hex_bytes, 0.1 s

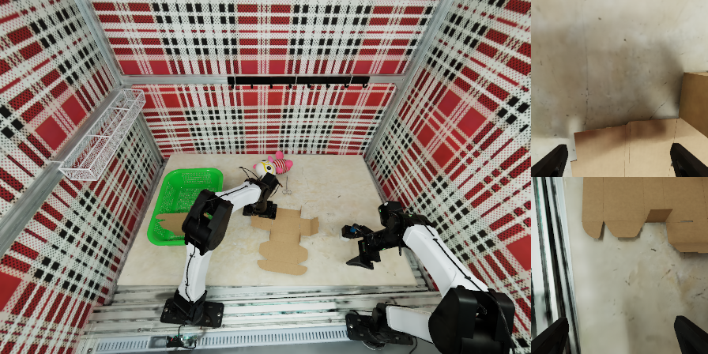R 305 727 306, -57 82 8, 16 1 99, 86. L -5 827 504, 4 98 18, 99 -1 -14, 86. Camera 855, 1 75 66, 100 -2 0

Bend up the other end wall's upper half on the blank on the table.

8008008008008008000108008037F7800800800002
